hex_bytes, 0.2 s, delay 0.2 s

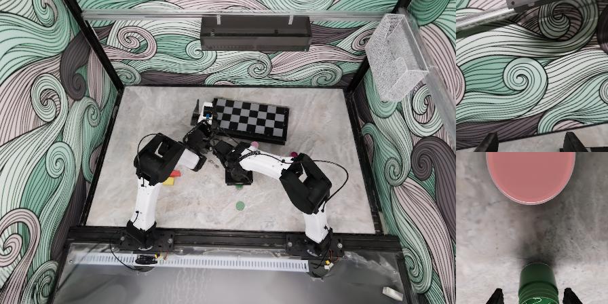R 24 960 366, 0 100 0, 100 0 1, 46. L -105 811 643, 4 -23 97, 97 25 2, 51. Camera 995, -2 89 46, 100 2 0

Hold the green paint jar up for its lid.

80C7FF7FC80080080082380080080080080080070A
